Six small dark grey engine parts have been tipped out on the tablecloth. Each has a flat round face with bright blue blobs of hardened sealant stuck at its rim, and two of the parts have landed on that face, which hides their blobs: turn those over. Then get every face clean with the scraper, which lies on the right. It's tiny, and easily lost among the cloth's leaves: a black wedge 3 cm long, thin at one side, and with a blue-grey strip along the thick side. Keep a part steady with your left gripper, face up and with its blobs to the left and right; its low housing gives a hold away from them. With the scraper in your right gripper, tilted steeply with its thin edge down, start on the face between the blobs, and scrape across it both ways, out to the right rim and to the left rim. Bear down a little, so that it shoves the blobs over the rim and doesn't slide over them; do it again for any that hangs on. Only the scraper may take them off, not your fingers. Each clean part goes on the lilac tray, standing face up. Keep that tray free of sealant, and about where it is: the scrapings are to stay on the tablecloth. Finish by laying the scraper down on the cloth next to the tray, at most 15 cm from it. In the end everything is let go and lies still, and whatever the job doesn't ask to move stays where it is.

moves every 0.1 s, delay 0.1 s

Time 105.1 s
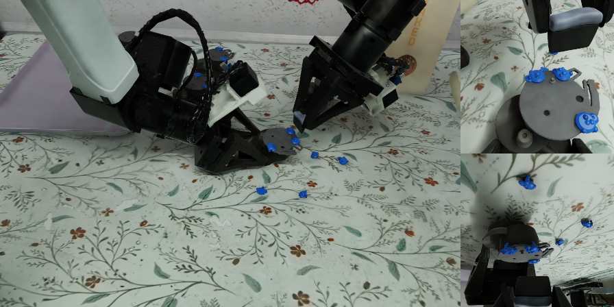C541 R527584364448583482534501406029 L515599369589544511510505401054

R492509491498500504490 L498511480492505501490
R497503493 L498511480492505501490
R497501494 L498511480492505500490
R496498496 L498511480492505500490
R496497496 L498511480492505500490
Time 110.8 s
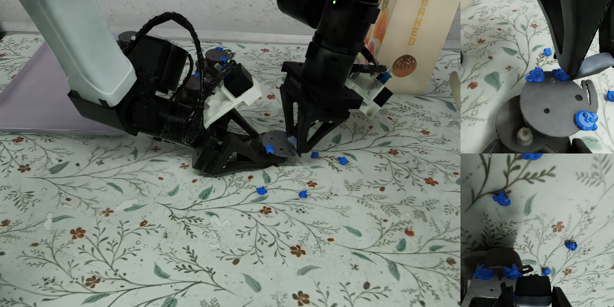C541 R527588359480597489536497407029 L515599368591541507508500400054

R560518482491502469490 L477548487484490516490
R568518480489502466490 L475552486483490518490
R573517478488501464490 L473555484482489519490
R562512481489501470490 L472557483482489520490
R546507487492500477490 L470559482481489521490
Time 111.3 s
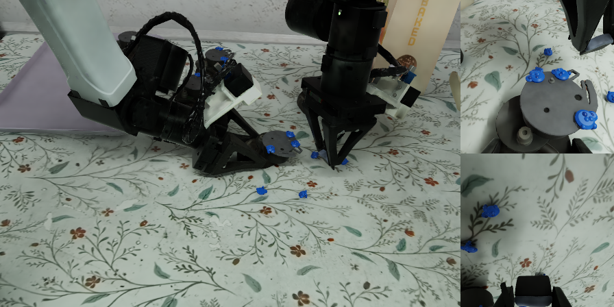C541 R541591355503598482532482407029 L515600368591541508509499400054

R534506490493500483490 L479540493488491515490
R528506492494500486490 L487520503495492510490
R494488508503499503490 L495505506500495505490
R462470523512497519490 L503491508505498501490
R434472534512497534490 L506485508507500499490
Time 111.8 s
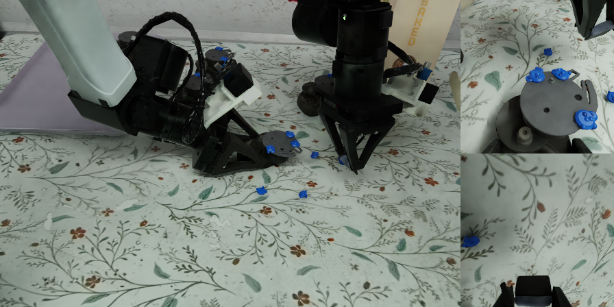C541 R544590354507598481531479407029 L515600368591541508509499400054

R416480541510496544490 L508478509510501497490
R434497534503496536490 L507478510509501497490
R456511527498497526490 L507479510509501497490
R484522517497499509490 L507479510509501497490
R503524511499501498490 L507479510509501497490
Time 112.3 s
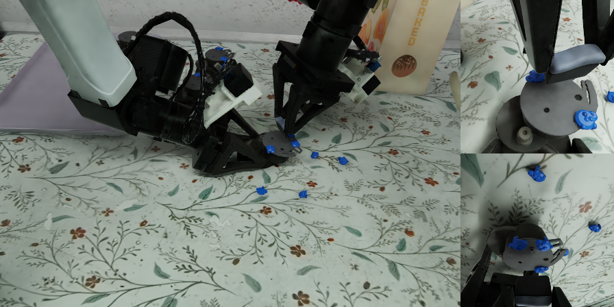C541 R521585365467594488537501407029 L515600368591541508509499400054

R515518508501502489490 L503495504504499501490
R522515506501503483490 L498511499498498505490
R525515509502503479490 L495517495496497506490
R525514512504503478490 L492524492493497508490
R526514514504502480490 L490529488491496509490
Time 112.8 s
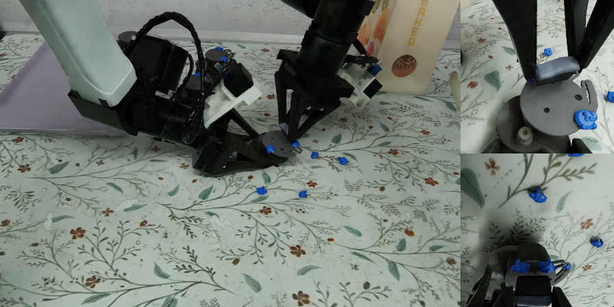C541 R525587367477597490535499406029 L515600368591541507509499400054

R530515513504502481490 L487535486489495511490
R538518515504503480490 L484542482486495513490
R546520518504503478490 L480549478482494516490
R553520520506504475490 L478553475481493517490
R560520523507504472490 L475557472479493519490
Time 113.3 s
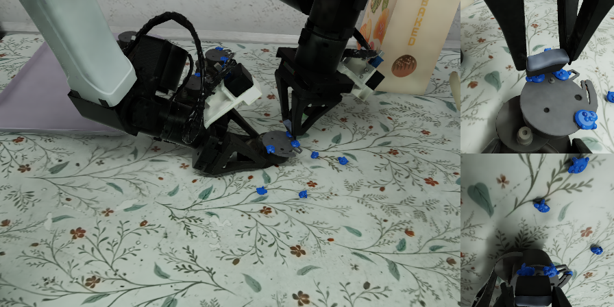C541 R526587368482598493536500407029 L515600368591541508509499400054

R563521524507504471490 L475559471478493519490
R567521525507505470490 L473561470477493520490
R559519521505504474490 L481541481484494514490
R536514509502501482490 L489522492490496509490
R509493502500496497490 L496507499497497505490
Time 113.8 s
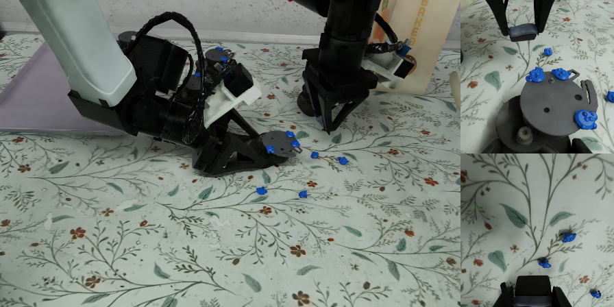C541 R541589375501600501530501405029 L515600368591541508509499400054

R492475497498492510490 L502493504503499501490
R485474495493494518490 L503474507508502497490
R481475495491496523490 L504454510514504493490
R490484498492498517490 L495449503509503496490
R497493497494499509490 L487445498505502497490
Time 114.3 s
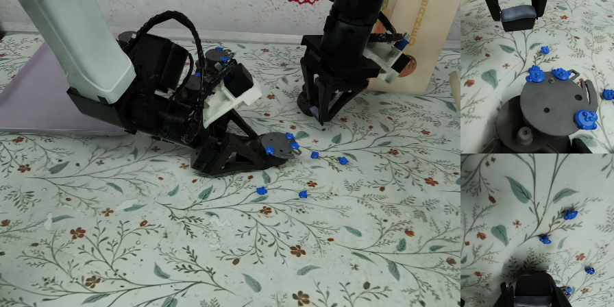C541 R535584373483598494535501406029 L514599366590544505507497400054

R499496498497499504490 L488449501505500497490
R500497501 L492454512509499495490
R502497502 L500455523514499492490
R504498503 L505453527518500491490
R504498503 L506453528519500490490
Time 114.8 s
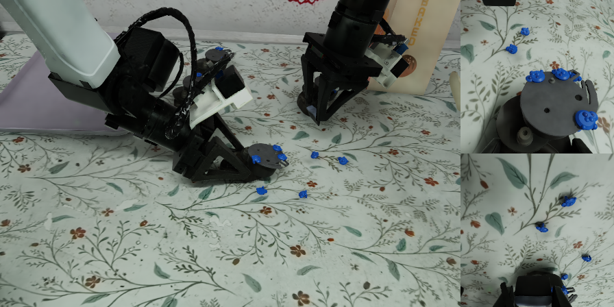C541 R535583372479597491536499407029 L508598359586551499508484402054

R504499503 L507453528519500490490
R503500502 L507453529519499490490
R502501501 L507453529519499490490
L508454528519500490490
L509458526518500490490
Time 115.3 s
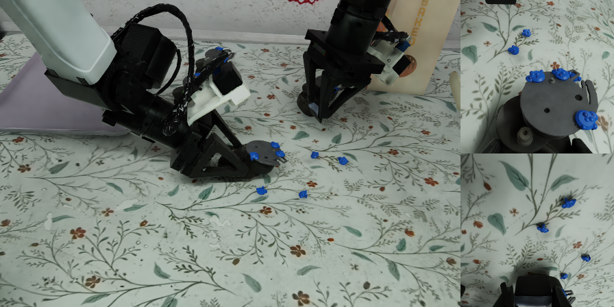C541 R535582372479597491536500407029 L508595361587550501509487401054

L510467521515501492490
L508478514512501493490
L506487508508501495490
L504492505506501496490
L503494504505501497490
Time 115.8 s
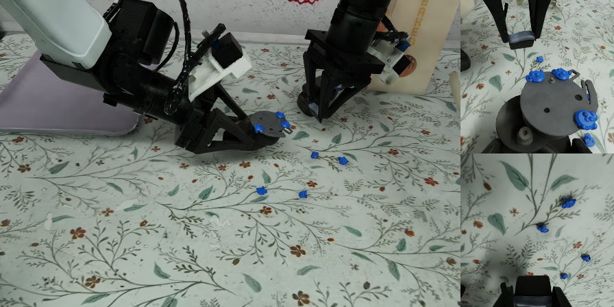C541 R535582372479597491536500407029 L509588365589545506508496400054

L503496503504500498490
L501499502
L501501501
L500503500
L499503499
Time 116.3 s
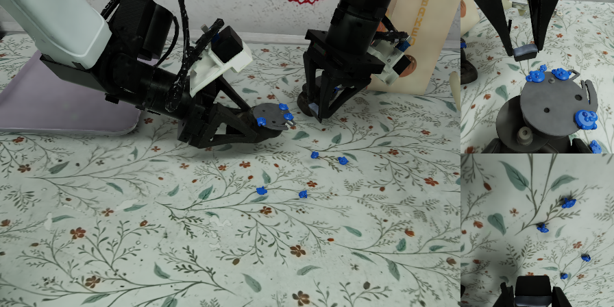C541 R535582372479597491536500407029 L510586367591541507507501400054

L499504498
L499504498
L499504498
L499504498
L499504499
L500503499
L500502500
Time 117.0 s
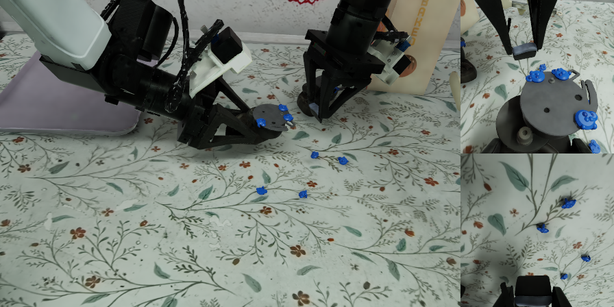C541 R535582372479597492536500407029 L510586366591541507508500400054

L500502500
R499500497498499503490 L501507502
R498500493497498507490 L503513502499499500490
R498497490494498512490 L505520502
R498493487492498516490 L506528501
R497487488492498520490 L507534500
R497483487492497521490 L509534500
R496481487492498522490 L511529504
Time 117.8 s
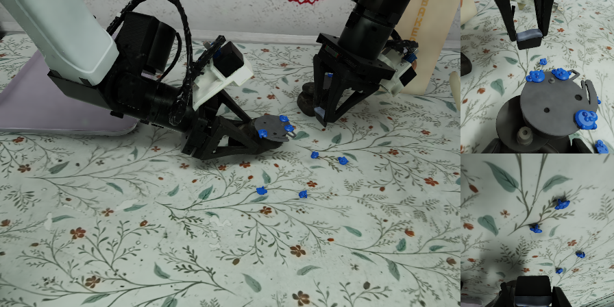C541 R538583371466593484535497406029 L512594366591541506507498400054

R495479488493498522490 L511525508502498500490
R488482491496500520490 L508517508503498501490
R480486494499501518490 L505511508503498502490
R467491491501501514490 L504504509504498501490
R458494490502501511490 L503504508503499502490
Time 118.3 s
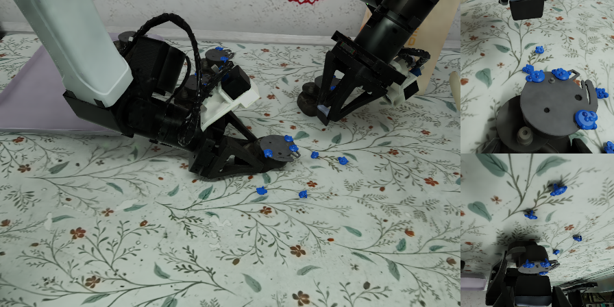C541 R537582370451585480534497406029 L514599365591541505507497400054

R458507486500500507490 L503504508503499501490
R462518484498499505490 L503504508503499501490
R477511488499499504490 L503504508503499501490
R487501492500499504490 L503504507502499501490
R491496495500499504490 L502504505
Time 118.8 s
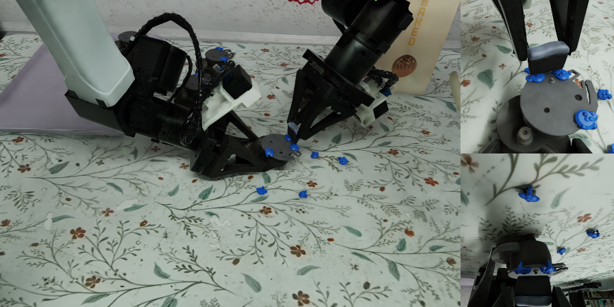C541 R527587366449583480536499407029 L515599366591541506507498400054

R493495495499499504490 L500504503
R493495495499499503490 L499504501
R493495495499499503490 L499504501
R493495495499499503490 L499504501
R493495495499499503490 L499504501
R494495495499500503490 L499504500
R495496495499500503490 L498504500
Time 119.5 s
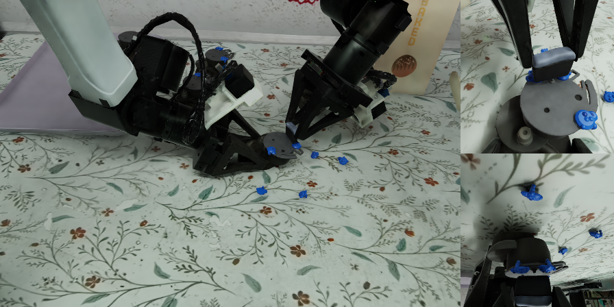C541 R526587365448583479536499407029 L515599367591541506507500400054

R497496497 L498503500
R498496499 L498503500
R499496500 L498504500
R499497501 L499504500
R500498500 L499503500
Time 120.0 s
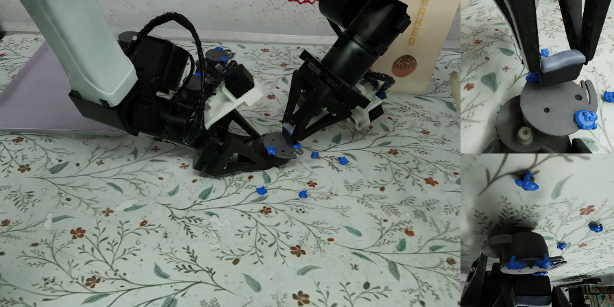C541 R525586365446581479536499407029 L515599367591541506507500400054

L499503500
L499503500
L499503500
R495503500499500504490 L499502500498500498490
R490506500498500509490 L499500500496501494490
R492509499497500509490 L499500500495501495490
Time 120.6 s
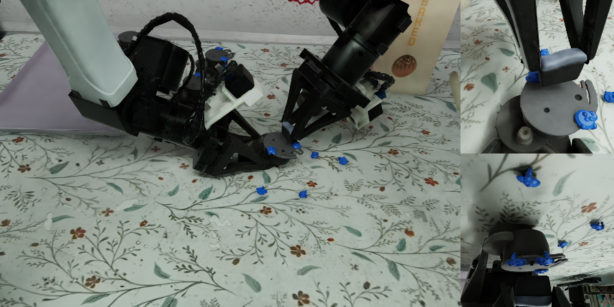C541 R524586364444580479536500407029 L515599367592539506507499400054

R496512500497499508490 L500500498496501496490
R497509498498500504490 L497508495494499501490
R496507494497501500490 L494516492491497504490
R495505487496500499490 L493520491490496506490
R493502482495499500490 L491523490489496507490
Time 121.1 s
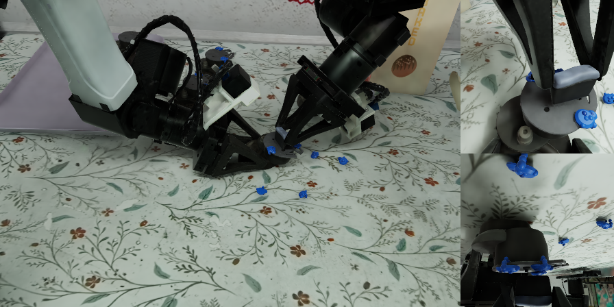C541 R522588362440576477536499407029 L515600367593537505507498400054

R495503477491498500490 L487531488487494509490
R497503474488498499490 L484539486484493512490
R490502460480497501490 L481548484482491515490
R485500445473495503490 L477556483480489518490
R480495437469494506490 L474561482479488520490
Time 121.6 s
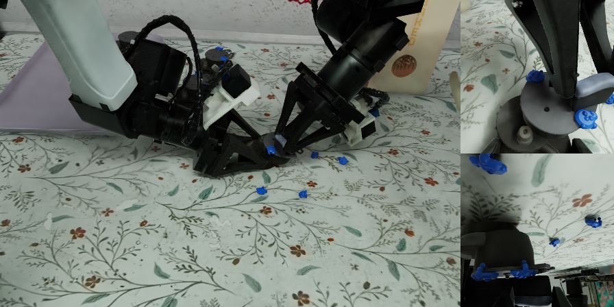C541 R521588357440574471537494407029 L515600367593537505507498400054

R480491437468495507490 L471566481478487522490
R489491460474499505490 L471568481478487523490
R495494473479501503490 L470570481477486524490
R498498481483501501490 L479547493486488517490
R499502486486501500490 L488524506494490511490
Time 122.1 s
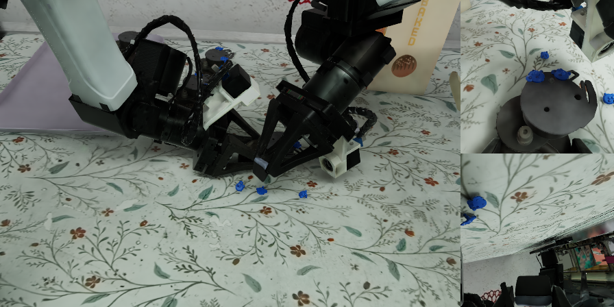C541 R514583341436559451544477413029 L515600367593537505507498400054

R506496518505503497490 L494509506498493506490
R511489549523506495490 L500494507501497501490
R525497572537508479490 L502488504502499499490
R539506587546510465490 L503483502502501497490
R536520561534507459490 L503484503502501497490
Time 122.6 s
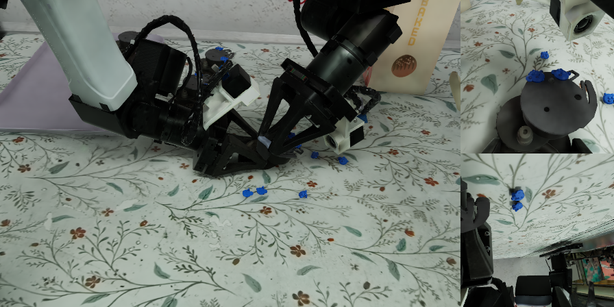C541 R517579355441576472538495408029 L515600367593537505507498400054

R531532532520504458490 L502484504502500497490
R522531512509502468490 L502484504502500497490
R515529503504501476490 L502484503502500497490
R520524502502502479490 L498499499497499501490
R524520502502502479490 L493514494492497504490
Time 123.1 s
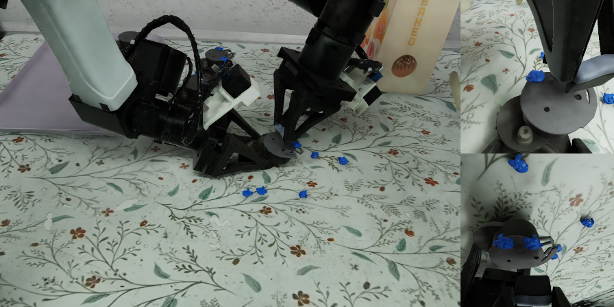C541 R522585361468594488535500406029 L515600367593537505507498400054

R531521496499501477490 L491521491490496506490
R536524490497501476490 L489527487487496508490
R538522490495501477490 L486534484485495510490
R539521490494501478490 L482541482482493512490
R553519486492501473490 L477551477478492516490
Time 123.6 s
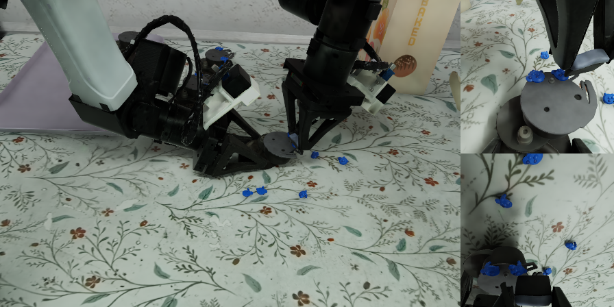C541 R527587360481598490534497406029 L515600367593537505507498400054

R570520480489501465490 L472561473474490519490
R582518475487501460490 L468567470472489521490
R589517473485500457490 L464573466469488523490
R572510479487499466490 L462576465468488524490
R554504485490498473490 L461578463467487525490
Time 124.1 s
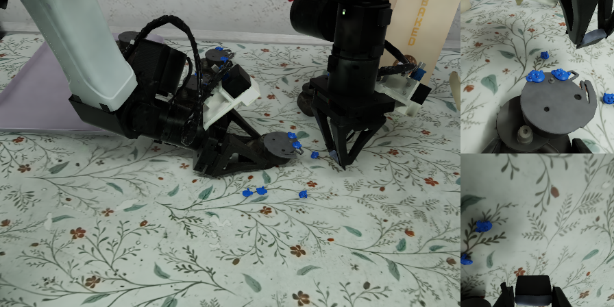C541 R545590354509598481529479407029 L515600367593537505507498400054

R541503488492498480490 L469558476475489519490
R533504490493498483490 L478538489482491514490
R492489508503497504490 L487520493489495508490
R454472526513497523490 L497502498496498502490
R420474537512496541490 L501493499499500500490
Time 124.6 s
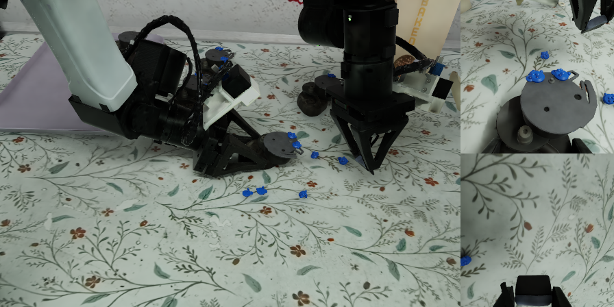C541 R548589353514597480529476407029 L515600367593537506507498400054

R399481542510495552490 L505483501503502497490
R422499534502496543490 L505484501503502497490
R451514527497497530490 L504484502503502497490
R481522518497500510490 L503484503503501497490
R499520515500502497490 L503484502503501497490
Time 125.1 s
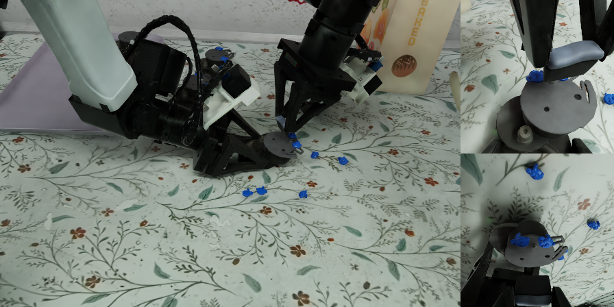C541 R522584365467594488536501407029 L515600367593537506507498400054

R513516511501502489490 L498500496497500501490
R521516507500502484490 L494516491492499505490
R526518509501502480490 L491522487489498506490
R527518511503502478490 L489528483487498507490
R529517514504502480490 L486535480483497510490
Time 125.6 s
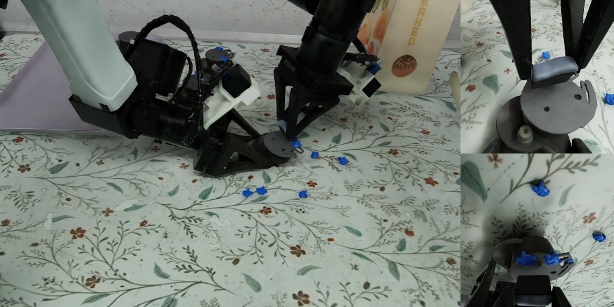C541 R524587367474596490535500406029 L515600368593537506507498400054

R529515515504503482490 L484542476480496512490
R540516520505503480490 L479552469475495515490
R551518525508503475490 L474562462471494518490
R560518529509504472490 L470568458468493520490
R561516529508505473490 L467574452465493522490
